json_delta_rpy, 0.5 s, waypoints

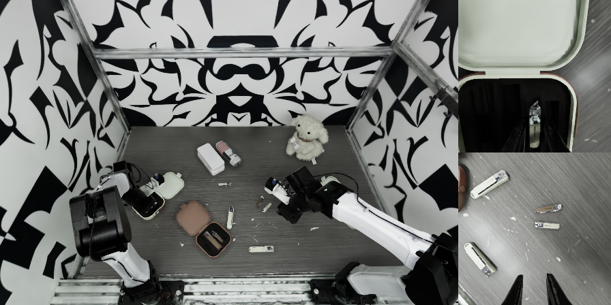R 235 -125 122, 27 30 -91, 77 -64 1, 23. L 299 369 22, 15 -19 -97, -63 -77 6, 18. Camera -122 67 885, 63 -1 -78, -1 -100 1

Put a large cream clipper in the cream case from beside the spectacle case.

{"right": {"position": {"x": -62.1, "y": 38.9, "z": -38.1}, "rotation": {"roll": -4.8, "pitch": 3.9, "yaw": 24.7}, "grip": 0.34}, "left": {"position": {"x": 2.3, "y": 1.0, "z": 31.9}, "rotation": {"roll": 0.6, "pitch": -0.4, "yaw": -0.6}, "grip": 0.19}}
